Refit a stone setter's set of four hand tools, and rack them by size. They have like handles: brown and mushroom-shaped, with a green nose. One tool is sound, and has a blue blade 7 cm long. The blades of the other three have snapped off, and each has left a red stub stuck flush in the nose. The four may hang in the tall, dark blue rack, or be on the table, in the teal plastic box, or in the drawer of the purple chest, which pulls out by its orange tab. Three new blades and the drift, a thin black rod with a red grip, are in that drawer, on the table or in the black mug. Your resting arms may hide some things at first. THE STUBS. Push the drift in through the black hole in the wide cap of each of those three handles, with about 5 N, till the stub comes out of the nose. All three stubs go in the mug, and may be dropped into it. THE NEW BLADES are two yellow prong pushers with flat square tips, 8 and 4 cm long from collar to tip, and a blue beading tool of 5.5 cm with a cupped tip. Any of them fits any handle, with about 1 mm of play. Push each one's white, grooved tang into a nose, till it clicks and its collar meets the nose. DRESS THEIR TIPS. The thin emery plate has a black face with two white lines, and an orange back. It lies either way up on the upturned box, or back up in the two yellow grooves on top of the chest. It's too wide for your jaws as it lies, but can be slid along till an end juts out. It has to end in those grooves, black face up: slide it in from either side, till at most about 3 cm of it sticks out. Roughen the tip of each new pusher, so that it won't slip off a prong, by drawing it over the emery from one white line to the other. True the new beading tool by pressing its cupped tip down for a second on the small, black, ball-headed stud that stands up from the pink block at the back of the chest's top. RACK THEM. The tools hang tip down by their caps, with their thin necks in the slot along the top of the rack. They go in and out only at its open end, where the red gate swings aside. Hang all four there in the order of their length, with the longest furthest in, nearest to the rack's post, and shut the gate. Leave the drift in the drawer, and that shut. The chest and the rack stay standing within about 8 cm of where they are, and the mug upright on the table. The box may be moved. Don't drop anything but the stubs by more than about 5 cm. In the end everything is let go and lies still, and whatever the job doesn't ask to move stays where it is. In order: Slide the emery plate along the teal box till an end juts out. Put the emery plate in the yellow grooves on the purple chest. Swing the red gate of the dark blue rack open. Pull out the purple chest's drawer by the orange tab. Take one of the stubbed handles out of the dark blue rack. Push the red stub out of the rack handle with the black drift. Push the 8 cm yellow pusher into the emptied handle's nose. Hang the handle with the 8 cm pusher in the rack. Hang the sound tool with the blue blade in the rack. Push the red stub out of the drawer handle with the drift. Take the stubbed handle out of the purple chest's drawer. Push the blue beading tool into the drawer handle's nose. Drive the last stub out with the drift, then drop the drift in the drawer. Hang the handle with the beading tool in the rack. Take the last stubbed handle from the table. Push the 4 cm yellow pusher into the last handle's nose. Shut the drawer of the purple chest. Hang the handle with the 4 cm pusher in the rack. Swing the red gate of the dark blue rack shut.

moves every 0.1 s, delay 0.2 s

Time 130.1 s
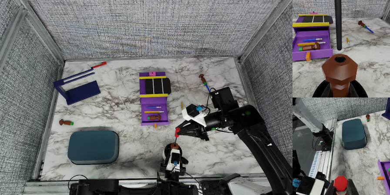C563 R526661291410541485496527596015 L527700281517528594599496483021

L498498500
L498498501
L498498500
L499498501
L499498500
